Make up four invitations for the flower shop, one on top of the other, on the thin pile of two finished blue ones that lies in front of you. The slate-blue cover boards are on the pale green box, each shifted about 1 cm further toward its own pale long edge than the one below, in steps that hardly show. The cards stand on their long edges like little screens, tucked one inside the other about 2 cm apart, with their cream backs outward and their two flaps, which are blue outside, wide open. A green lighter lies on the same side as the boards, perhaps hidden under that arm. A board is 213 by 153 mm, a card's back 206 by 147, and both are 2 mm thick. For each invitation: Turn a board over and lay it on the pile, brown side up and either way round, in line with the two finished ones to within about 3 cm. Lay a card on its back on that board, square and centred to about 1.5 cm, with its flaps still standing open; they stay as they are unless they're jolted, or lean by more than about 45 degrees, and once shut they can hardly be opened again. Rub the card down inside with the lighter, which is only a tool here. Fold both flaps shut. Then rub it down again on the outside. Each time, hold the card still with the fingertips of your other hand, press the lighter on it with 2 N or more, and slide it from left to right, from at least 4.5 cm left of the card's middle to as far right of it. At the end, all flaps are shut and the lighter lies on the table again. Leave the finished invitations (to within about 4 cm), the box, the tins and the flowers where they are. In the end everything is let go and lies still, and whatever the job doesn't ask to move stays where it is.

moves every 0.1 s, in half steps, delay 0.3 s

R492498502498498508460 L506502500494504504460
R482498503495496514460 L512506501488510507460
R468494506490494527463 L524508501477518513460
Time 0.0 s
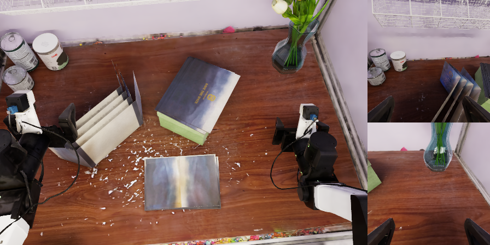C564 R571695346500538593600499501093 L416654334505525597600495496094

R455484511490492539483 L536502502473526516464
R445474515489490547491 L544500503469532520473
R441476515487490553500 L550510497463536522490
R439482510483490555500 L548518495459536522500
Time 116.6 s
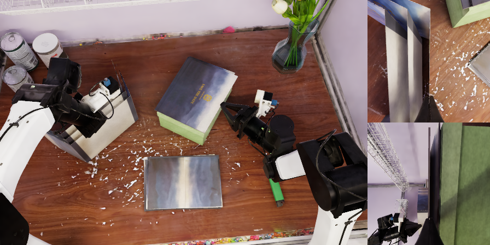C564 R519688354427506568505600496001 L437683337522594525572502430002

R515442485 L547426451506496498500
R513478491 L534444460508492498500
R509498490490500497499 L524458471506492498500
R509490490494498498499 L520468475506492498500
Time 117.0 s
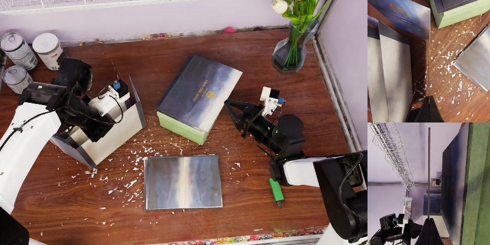C564 R521677351427504568504600499001 L445678331522595522569500428002

R508478492 L513474481504492498500
R506476496 L511474483506494500500
R506480496 L511472485506494498500
R504482496 L511472483506494498500
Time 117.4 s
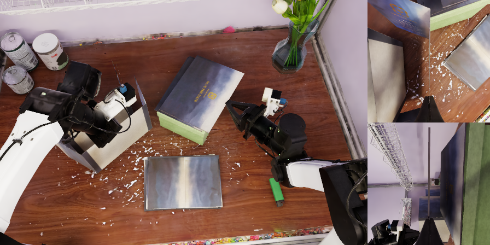C564 R522677350428507569505600495001 L450674326522595522570500428002

R504482496 L511470483506494498500
R504480496 L511472483508496498500
R502480496 L509472486508496498500
R500486498 L504474492508496498500
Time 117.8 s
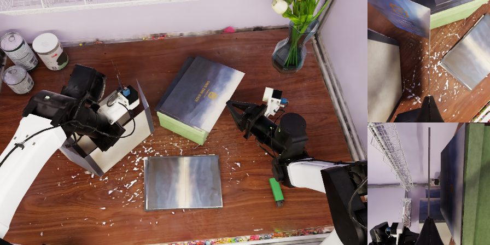C564 R522677350428508569505600494001 L452674324522595522571500429002

R500496500 L500472498508496498500
L500474500508496498500
L500474500508496498500
L500474500508496498500
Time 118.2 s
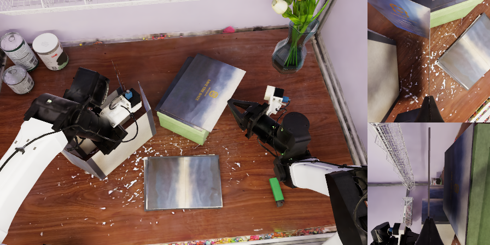C564 R522675349427506568505600496001 L453674322522595522571500429002

L500476500508496498500
L500480500
L502488502
L502494502
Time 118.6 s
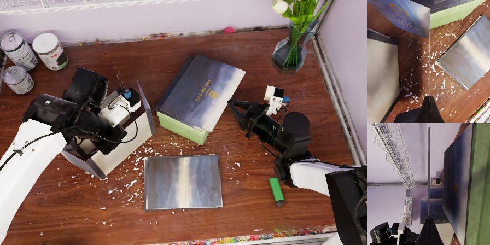C564 R523675349427507568505600495001 L453673322522595524571501430002

L502496502
L502496504
L500496504
hold
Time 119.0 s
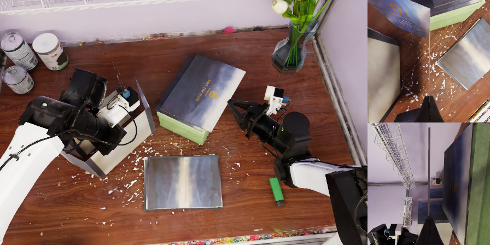C564 R523675349427507568505600495001 L453671322522594526572502431002

hold
hold
hold
hold
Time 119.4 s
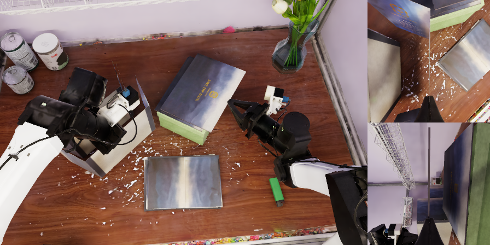C564 R522675349427507568505600496001 L453670322522594526572502431002

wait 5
R500482494506502494499
R499468490511504487499
R499442480522504475499
R500416472532506468499
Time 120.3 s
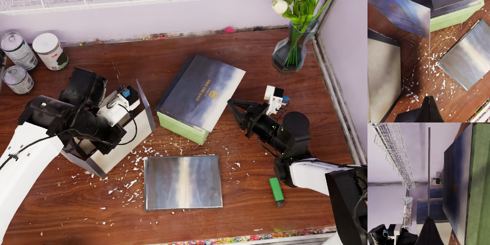C564 R522675349427507568505600496001 L453670322522594526572502431002

R496410464536506460499
R494424462535508456499
R494444460529508452499
R495458458527510450499
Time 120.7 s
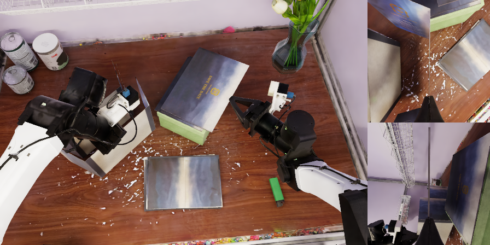C564 R523666346428506569515599507001 L453670322522594526572502431002

R495468456527510450499
R495470454527510450499
R495474452527512448499
R497474452529512448499
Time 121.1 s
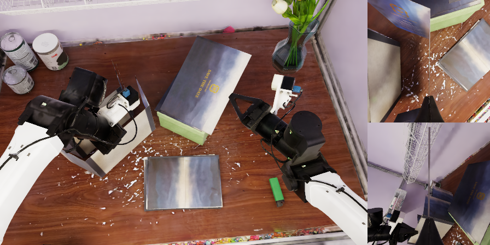C564 R521653340431506572535590526001 L453671322522594526572502431002

R497478450529512448499
R499484450529512448499
R497490450527512448499
R497492450527512446499
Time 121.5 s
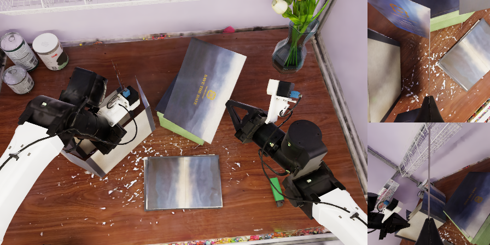C564 R518647332434510574554574539001 L453671322522594526572502431002

R499496450529512446499
R501498450529512446499
R501504450529512446499
R501510450527512446499
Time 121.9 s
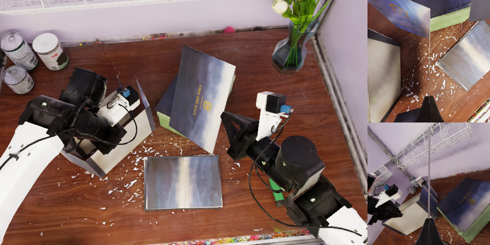C564 R514645323437514576570552549001 L453671322522594526572502431002

R501516452527512446499
R503522454527512446499
R505528456527512446499
R507534456527514446499
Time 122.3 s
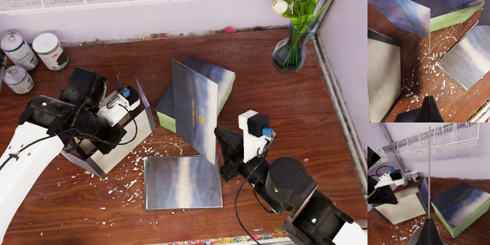C564 R510645313440517578579525555001 L453671322522594526572502431002

R506544458525514443499
R506552460525514443499
R506558464526512441499
R504564466526512441499
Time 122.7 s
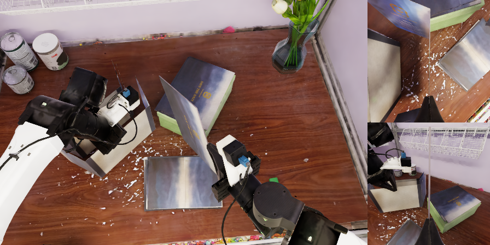C564 R506646305444518580581497558001 L453671322522594526572502431002

R502566468524512441499
R500562470525510443499
R502562472525510445499
R502564474525508447499
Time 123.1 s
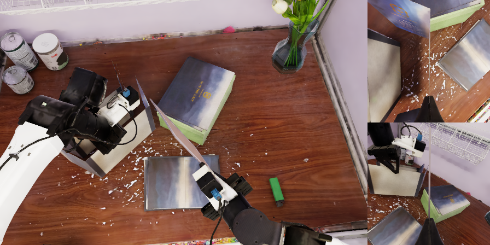C564 R503653297449523583576468556001 L453671322522594526572502431002

R501566478525508447499
R499568480523506449499
R499572484523504449499
R499574486523504449499
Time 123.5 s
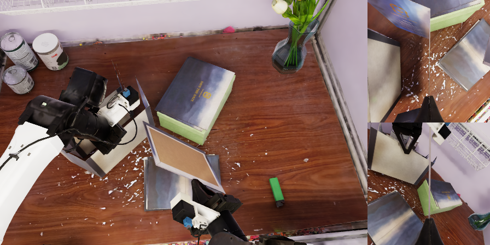C564 R499663291455527585562441552001 L453671322522594526572502431002

R499576490523502449499
R498576492523502449499
R498578498523500449499
R500576500521500451499
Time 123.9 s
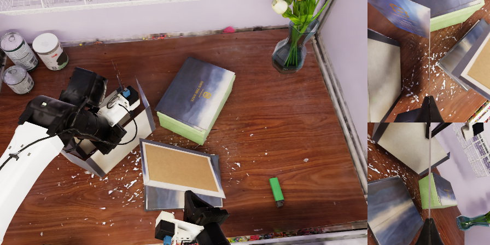C564 R496675288460530587542422546001 L453671322522594526572502431002

R506554502516502465499
R508542502514502471499
R508532504513502477499
R506534506513502479499
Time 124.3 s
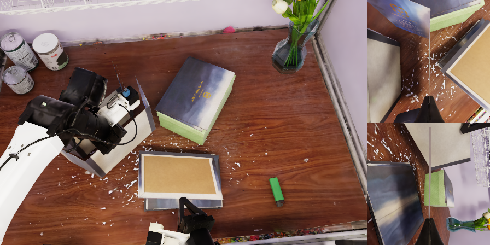C564 R493688287466532588518410539001 L453671322522594526572502431002

R506530506511502481499
R510518507511502487499
R512512505509504490499
R514512505506504494499
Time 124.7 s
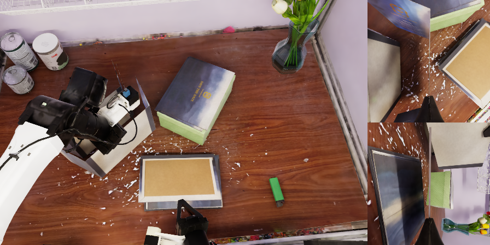C564 R492695287468533589505407536001 L453671322522594526572502431002

R516518503506506494499
R518520505506506494499
R518520503506506494499
R520516505506506496499
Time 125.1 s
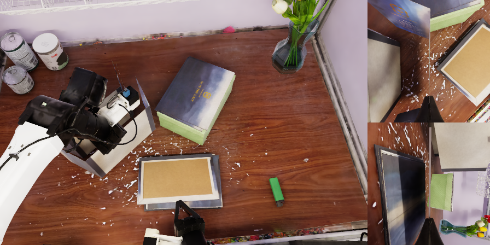C564 R491697287468532589501406534001 L453671322522594526572502431002

R522510503504506496499
R524506503504506496499
R526506504504506496499
R526506504504506496499
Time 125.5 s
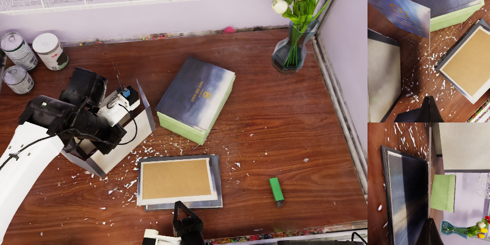C564 R490700287468532589500406534001 L453671322522594526572502431002

R526506504504506496499
R520504503504506496499
R512500503
R508498502
